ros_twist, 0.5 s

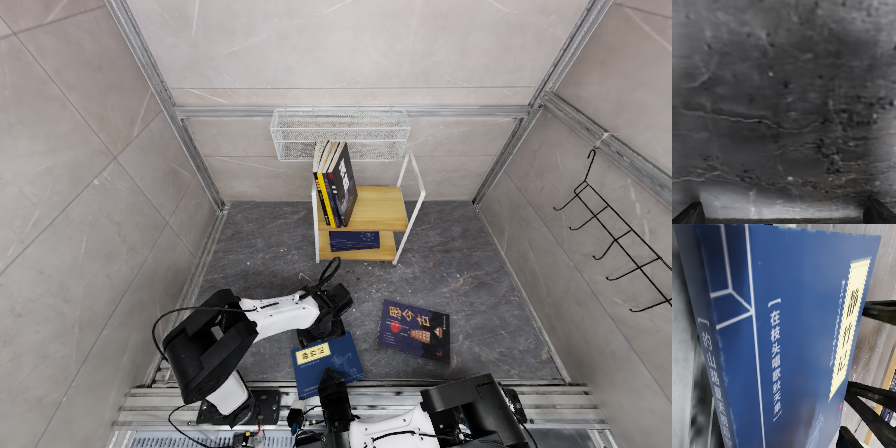R 60 80 23, 78 21 -59, 56 17 81, 43. L 174 107 13, 1 0 -100, 27 -96 0, 85. Camera -50 65 801, 65 0 -76, 0 -100 0

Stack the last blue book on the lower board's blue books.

right_twist: {linear: {x: 0.003, y: 0.004, z: 0.015}, angular: {x: 0.06, y: -0.22, z: -0.01}}
right_gripper: {position: 0.026}
left_twist: {linear: {x: 0.001, y: -0.001, z: 0.001}, angular: {x: -0.01, y: -0.01, z: -0.01}}
left_gripper: {position: 0.085}
